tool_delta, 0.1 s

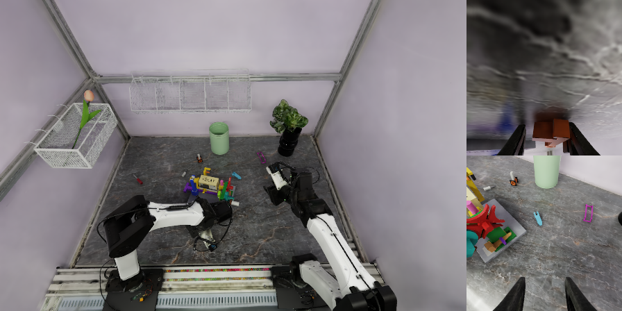R 149 691 411, -42 61 68, 85 -1 53, 44. L -160 861 313, -34 90 26, -78 -11 -62, 40. Camera 878, 0 77 63, 100 0 0

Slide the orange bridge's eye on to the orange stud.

R500500500500500500499 L500500500500500500501
